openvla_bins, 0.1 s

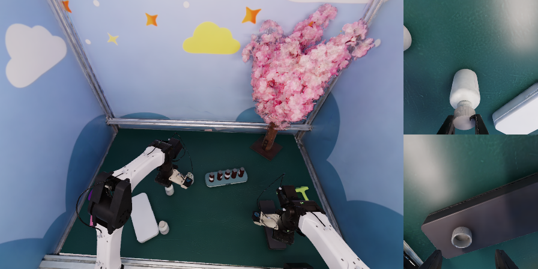R 300 382 730, 2 65 76, 35 -71 61, 53. L -155 225 853, -5 69 72, -33 67 -66, 22. Camera 860, 0 -68 -73

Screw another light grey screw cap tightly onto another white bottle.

128 128 128 128 128 128 151 128 128 128 128 128 128 0
